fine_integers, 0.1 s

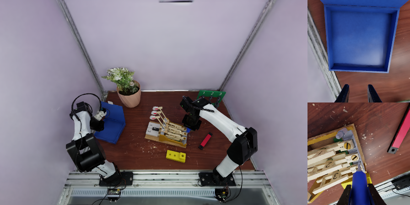R 261 -152 160, 1 -3 -100, -51 -86 2, 23. L 276 437 142, 19 -6 -98, -29 -96 0, 24. Camera -123 67 884, 64 1 -77, 0 -100 -1
26051,-15155,16045,30069,-8249,299,2278,27624,43702,14166,30635,-4624,3071,2409

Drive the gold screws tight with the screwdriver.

26374,-14168,16714,31229,732,63,1174,27616,43716,14159,30626,-4633,3066,2430
